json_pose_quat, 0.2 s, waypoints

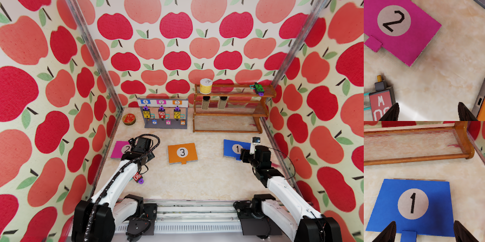R 288 -313 110, 81 -11 -58, -13 -99 0, 70. L 254 295 108, 48 18 -86, 55 -82 14, 69. Camera -131 77 889, 64 0 -77, -1 -100 0
{"right": {"position": [0.288, -0.313, 0.110], "rotation": [0.029, 0.886, -0.059, 0.460], "gripper": 0.070}, "left": {"position": [0.254, 0.295, 0.108], "rotation": [0.012, -0.916, -0.298, -0.267], "gripper": 0.069}}

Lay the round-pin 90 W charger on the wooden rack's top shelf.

{"left": {"position": [0.214, 0.307, 0.090], "rotation": [0.025, -0.924, -0.335, -0.181], "gripper": 0.070}}
